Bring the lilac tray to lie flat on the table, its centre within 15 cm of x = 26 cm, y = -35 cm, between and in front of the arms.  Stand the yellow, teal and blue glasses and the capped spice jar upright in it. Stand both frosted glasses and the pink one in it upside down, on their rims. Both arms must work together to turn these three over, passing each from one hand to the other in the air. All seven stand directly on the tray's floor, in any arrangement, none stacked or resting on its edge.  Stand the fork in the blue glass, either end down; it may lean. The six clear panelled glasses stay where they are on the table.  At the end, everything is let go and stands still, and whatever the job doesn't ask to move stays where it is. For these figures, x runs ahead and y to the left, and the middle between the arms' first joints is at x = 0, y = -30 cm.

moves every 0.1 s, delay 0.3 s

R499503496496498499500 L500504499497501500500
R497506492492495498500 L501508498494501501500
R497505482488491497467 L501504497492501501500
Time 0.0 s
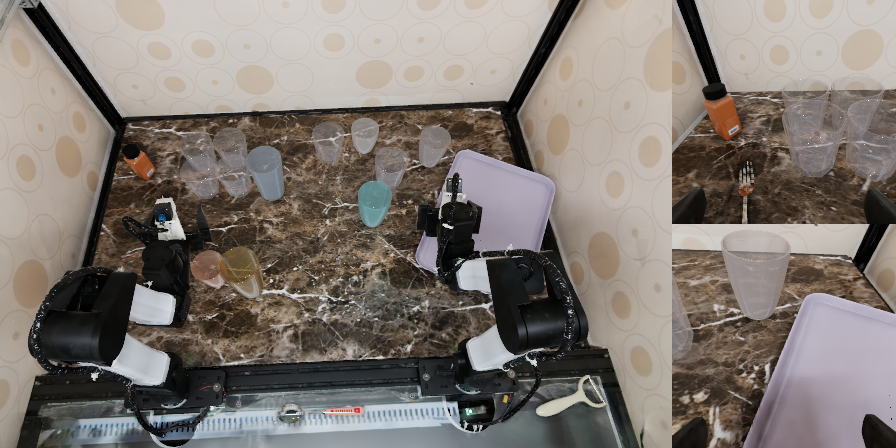C562 R569719379514545588599489490093 L411706366479513597598511519094

R497500474487488496467 L501496497492502501500
R499499466485484495482 L502486497493503500500
R500505459482481493500 L503483498493503500500
R500512457477477492500 L503483497491504501500
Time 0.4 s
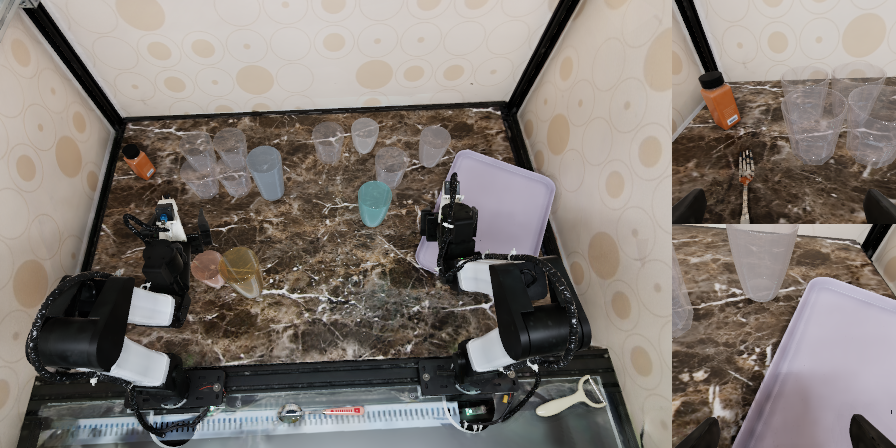C562 R569721376512551585599486494070 L411708365480519596598512518094

R498515457474475491500 L504485494489504501500
R497516460472473491500 L506487491488505502500
R496509464472471490500 L508488488487506502500
R496503467473470490500 L511491485485507502500
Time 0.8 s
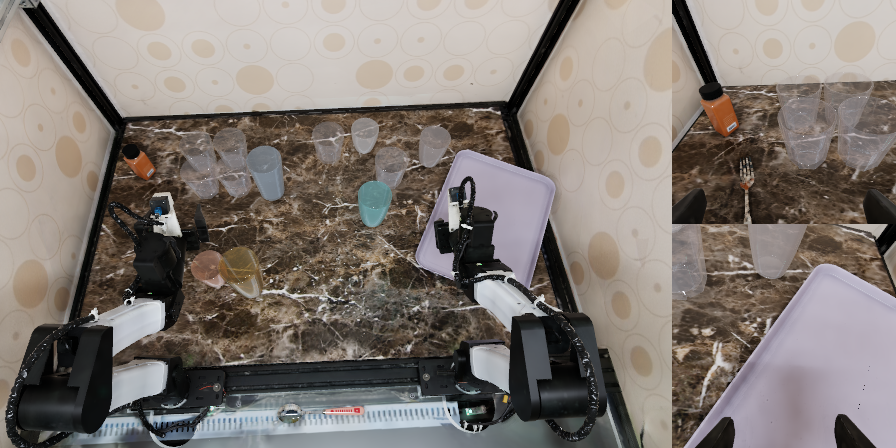C562 R571718366505561579597479511061 L412701364483521596598512515094

R497502465472469490500 L514491482483509503500
R498504462470468490500 L517492479482510503500
R499507460467467490500 L520494475480512503500
R500509458466467490500 L522499472478514503500
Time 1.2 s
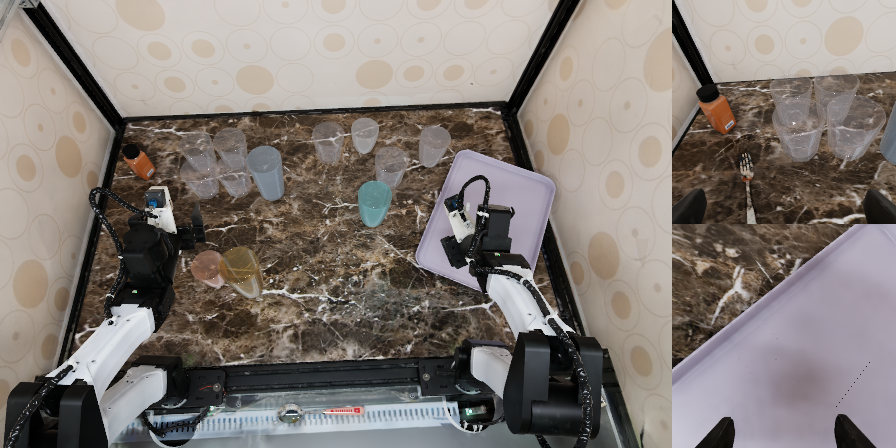C562 R573721358497580561589474539061 L414694361487530595599513509094

R501508456466467490500 L523501469477514503500
R503509455469470490500 L524503466475516503500
R505510454472473490500 L525503463474517503500
R505515457477479492500 L525503460472517503500
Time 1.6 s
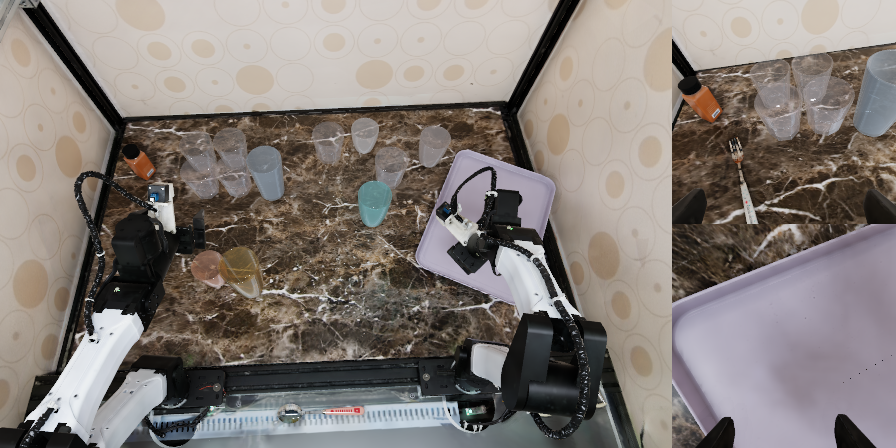C562 R575722351494593535570479569061 L419690356497544590599514497094

R504517461481483494500 L527504458471517503500
R503521470486489497500 L530507456472516503500
R500526474488492498500 L532508455473515503500
R499526480490495500500 L532508456477513502500
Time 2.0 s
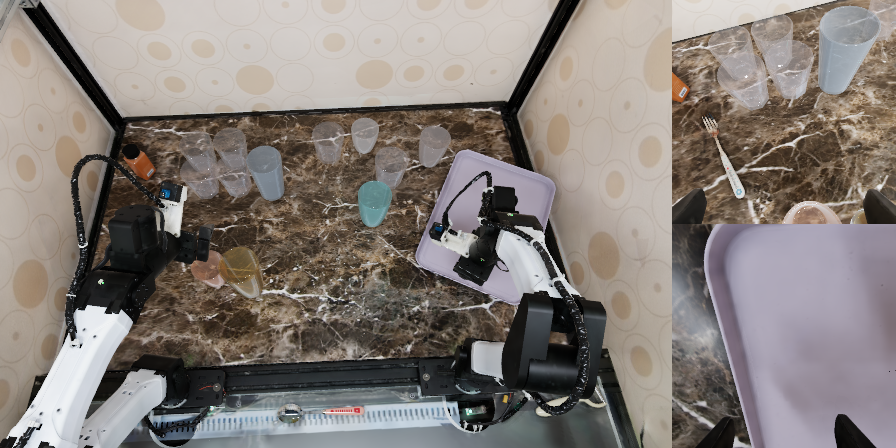C562 R577725342498599513549490586061 L427688348509563577597512479094

R499522487493497500500 L531507459481510501500
R499517489495498500500 L527509465486507501500
R498515489495499500500 L523509470490506501500
R498510488495499501500 L514510481493502501500
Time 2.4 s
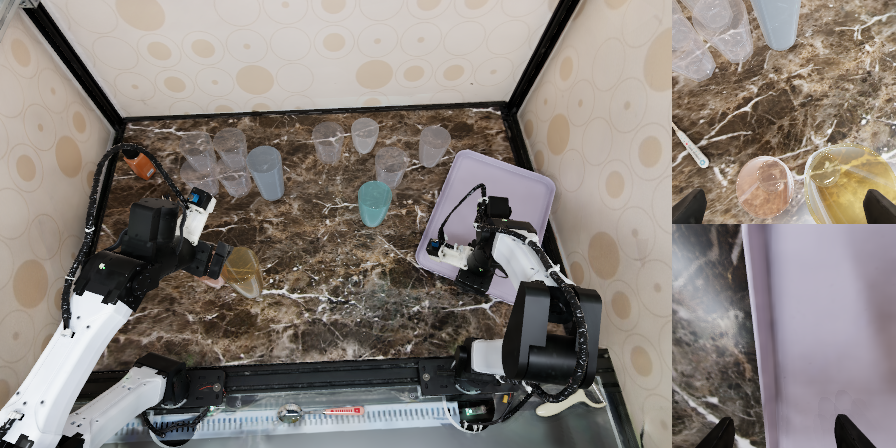C562 R577732336500600504543496590061 L439689338520579558591507459094

R498507489495499501500 L506511489494500502500
R498503489495499501500 L499509494496498502500
R498503488494499501500 L496508496497497503500
R498503487494499501500 L495506496498498502500
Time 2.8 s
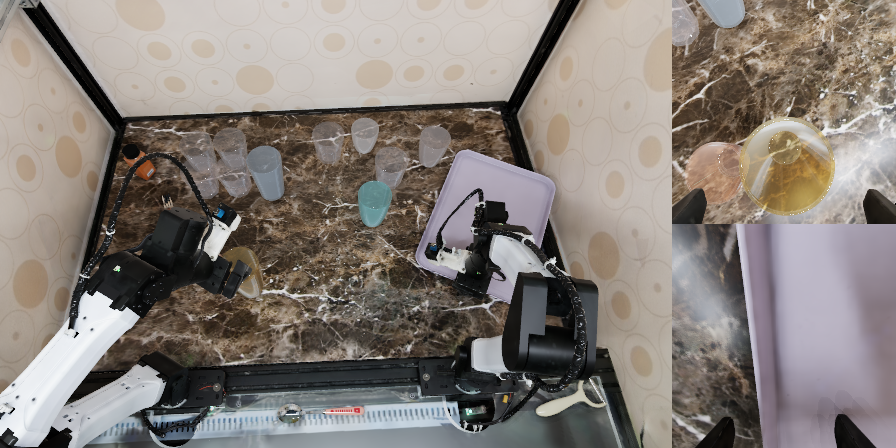C562 R577736336501600504542496590061 L448691330526584547586501450094

R498503487494499501500 L495506496498498502500
R498502488495499501500 L495506496498498502500
R498502490495499501500 L496505497498498502500
R498501492496500501500 L496503497
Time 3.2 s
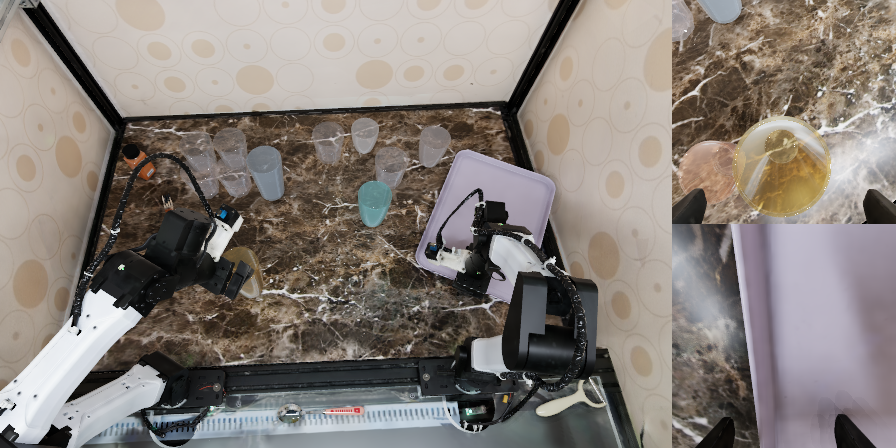C562 R577736336501600505542496591061 L449692330526585546587501450094

R499501496 L497502498
L498501498
hold
hold
